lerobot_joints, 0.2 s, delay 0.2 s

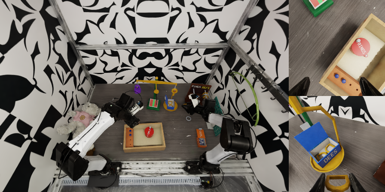R joints -10 93 43 13 -47 -18, 404 -255 128, 67 62 -42, 62 -77 -17, 36. L joints -30 76 70 -58 7 18, 251 127 202, 28 -34 -90, -77 -64 0, 78. Camera -123 63 903, 62 -1 -78, -1 -100 0
{"right_j1.pos": -10.3, "right_j2.pos": 93.4, "right_j3.pos": 43.0, "right_j4.pos": 13.4, "right_j5.pos": -47.4, "right_j6.pos": -18.3, "right_grip.pos": 40, "left_j1.pos": -29.9, "left_j2.pos": 75.9, "left_j3.pos": 70.3, "left_j4.pos": -58.0, "left_j5.pos": 7.4, "left_j6.pos": 18.4, "left_grip.pos": 88}

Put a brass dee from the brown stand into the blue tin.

{"right_j1.pos": -9.9, "right_j2.pos": 105.3, "right_j3.pos": 42.1, "right_j4.pos": 39.9, "right_j5.pos": -66.3, "right_j6.pos": -20.8, "right_grip.pos": 28, "left_j1.pos": -29.9, "left_j2.pos": 75.9, "left_j3.pos": 70.3, "left_j4.pos": -58.0, "left_j5.pos": 7.4, "left_j6.pos": 18.4, "left_grip.pos": 88}
